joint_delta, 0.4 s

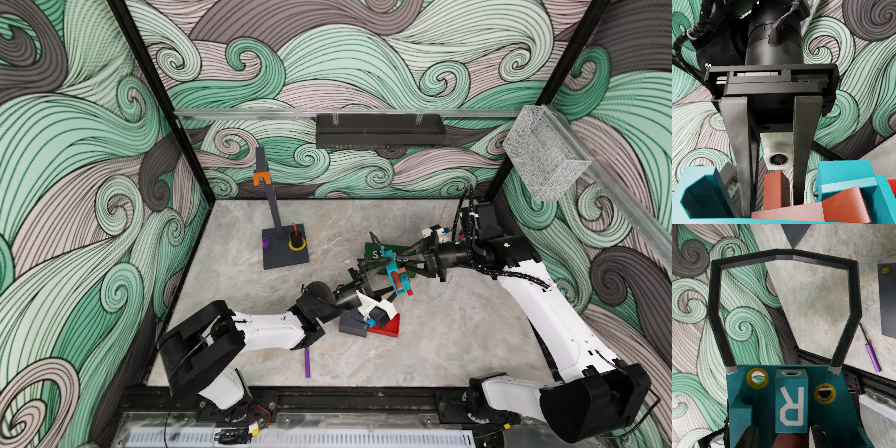R joints 13 74 73 -52 -54 60, 260 -107 289, 17 86 -47, -37 -39 -84, 27. L joints -54 90 36 67 12 59, 225 -78 281, 38 -89 24, -35 -38 -86, 83. Camera -123 49 879, 64 1 -77, 0 -100 0

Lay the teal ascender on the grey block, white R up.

R501500492511503502501 L500500500500500500490
